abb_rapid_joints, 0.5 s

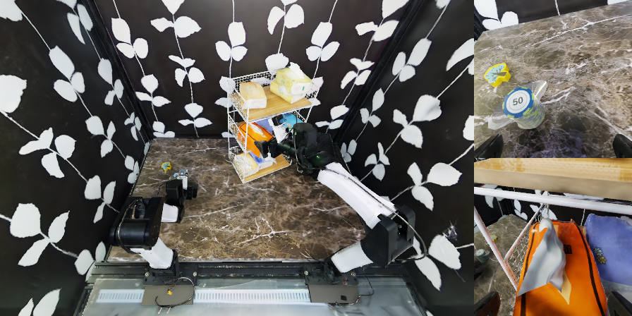R joints 28 88 80 -11 -11 -4, 419 -57 333, 74 59 -32, 62 -79 -1, 95. L joints -2 93 22 43 -6 9, 379 314 60, 87 8 -48, -1 -98 -18, 95. Camera -128 66 870, 64 -1 -77, 0 -100 1
T_ROB_R: MoveAbsJ [28.2,87.9,79.7,-10.9,-11.4,-3.6], vmax, fine, tool0;
T_ROB_R: g_MoveTo 95.1;
T_ROB_L: MoveAbsJ [-1.6,92.9,21.6,42.8,-5.7,9.5], vmax, fine, tool0;
T_ROB_L: g_MoveTo 95.4;

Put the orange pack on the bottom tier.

T_ROB_R: MoveAbsJ [27.7,89.8,77.0,-9.2,-11.9,-5.2], vmax, fine, tool0;
T_ROB_R: g_MoveTo 95.4;
